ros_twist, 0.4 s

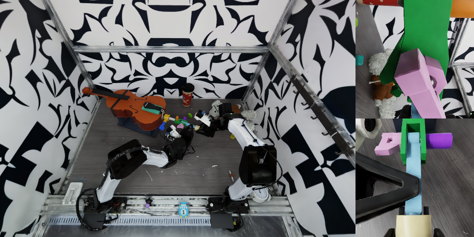R 354 -169 166, 25 68 -68, 92 -38 -4, 33. L 366 -123 170, 92 -39 0, -1 -3 100, 13. Camera -137 -39 897, 61 -1 -79, 0 -100 1

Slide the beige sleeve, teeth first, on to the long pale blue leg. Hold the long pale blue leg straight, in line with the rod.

right_twist: {linear: {x: -0.001, y: -0.001, z: -0.002}, angular: {x: 0.00, y: 0.00, z: 0.00}}
right_gripper: {position: 0.000}
left_twist: {linear: {x: 0.001, y: 0.002, z: 0.001}, angular: {x: 0.00, y: 0.00, z: 0.01}}
left_gripper: {position: 0.035}
